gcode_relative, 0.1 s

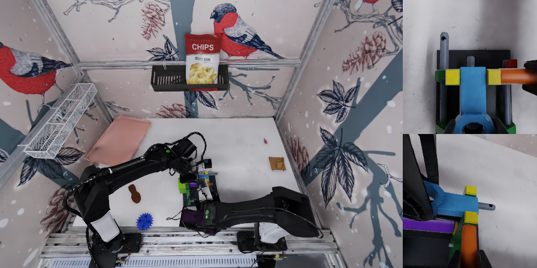R 181 -85 132, 88 -5 -47, 9 -96 26, 13. L 237 -32 139, 2 -47 -88, -100 -8 1, 34. Camera -127 -58 881, 64 0 -77, -1 -100 -1

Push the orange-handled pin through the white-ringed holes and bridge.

T1 G91 G1 X-0.6 Y0.2 Z0.6 A0.0 B0.1 C0.1 S0.0
T2 G91 G1 X0.0 Y0.0 Z0.0 A0.0 B0.0 C0.0 S0.0
